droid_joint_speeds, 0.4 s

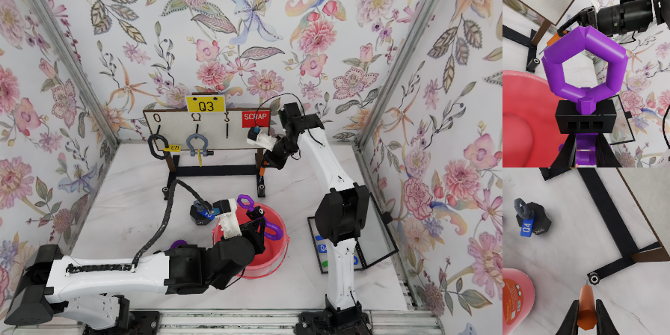R joints 15 123 128 -74 -26 -47, 445 -105 217, 19 51 -84, 92 -38 -3, 16. L joints -80 83 63 -8 -45 -69, 190 -78 274, 81 -49 -32, -14 -69 71, 20. Camera -130 -55 880, 64 0 -77, 0 -100 1

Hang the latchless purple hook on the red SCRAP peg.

[0.00, 0.27, 0.25, -0.09, 0.05, -0.20, 1.00, 0.00, -0.01, -0.01, 0.01, 0.01, 0.01, 1.00]
